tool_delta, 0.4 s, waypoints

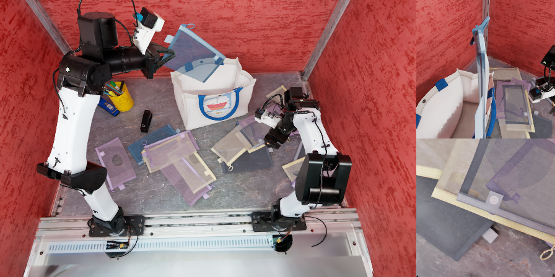R 256 796 430, -15 98 15, 59 -3 81, 91. L -105 437 492, 78 34 52, 56 -3 -83, 2. Camera 934, -1 88 47, 100 1 0

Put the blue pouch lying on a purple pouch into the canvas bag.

R519656509504526549501 L461440604503494507498
